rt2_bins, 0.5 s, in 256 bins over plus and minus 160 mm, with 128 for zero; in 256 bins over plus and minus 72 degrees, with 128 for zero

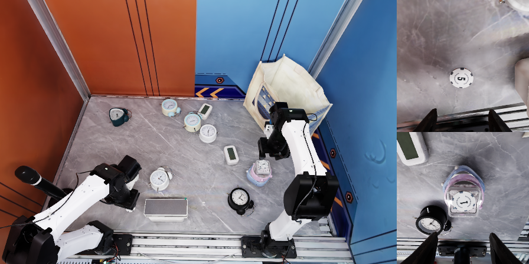R 294 -308 182, -2 0 -100, 1 -100 0, 58. L 137 234 76, -1 1 -100, -25 -97 0, 56. Camera -139 -19 964, 57 -2 -82, 1 -100 3

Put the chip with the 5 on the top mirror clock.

0 128 128 128 128 128 128 95 130 130 90 127 126 128 102
